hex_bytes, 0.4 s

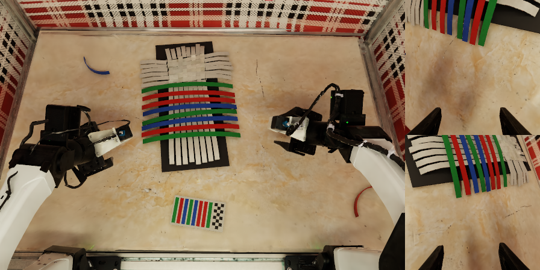R 214 744 340, -57 71 41, 21 -35 91, 66. L -247 743 292, 17 88 45, 39 36 -85, 66. Camera 859, 1 92 40, 100 -1 0

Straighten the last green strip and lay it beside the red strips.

done
